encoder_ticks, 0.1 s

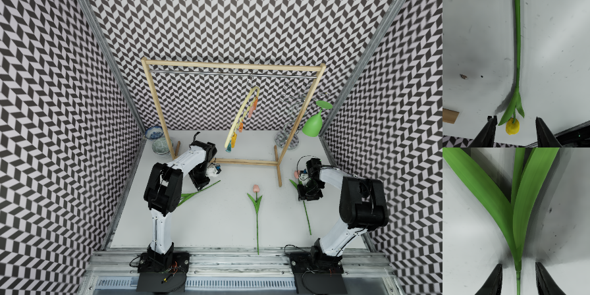R joints -7 100 55 -45 0 -6, 275 -334 15, -4 0 -100, -1 -100 0, 36. L joints -23 116 90 -75 -7 35, 317 194 75, -13 21 -97, -86 -51 1, 46. Camera -108 72 902, 62 0 -78, 0 -100 0
1970,3191,2671,1534,2046,1977,36,1781,3366,3071,1191,1964,2445,46

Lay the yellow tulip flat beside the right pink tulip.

1971,3184,2676,1537,2045,1980,36,1781,3366,3071,1191,1964,2445,46
